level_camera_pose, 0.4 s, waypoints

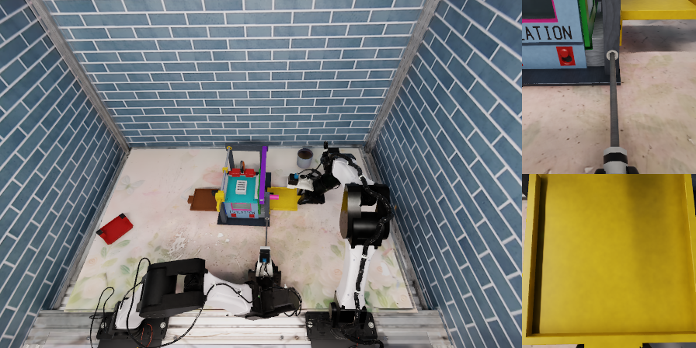R 137 798 522, -57 82 3, 6 0 100, 30. L 2 840 319, 5 28 96, 100 0 -5, 14. Camera 875, -1 78 63, 100 2 0
R534700381443582503506500600030 L501710330505528596600500495014

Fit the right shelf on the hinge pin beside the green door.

R533705381443582502505501600000 L501710330505528596600500495011
